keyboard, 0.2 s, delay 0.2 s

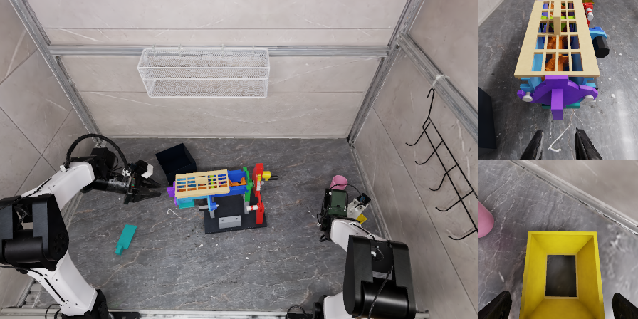R 363 818 415, 57 72 40, 57 0 -82, 89. L -268 712 474, 86 50 12, 14 1 -99, 30. Camera 873, 0 76 65, 100 0 0

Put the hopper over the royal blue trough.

R> x67 L> x1
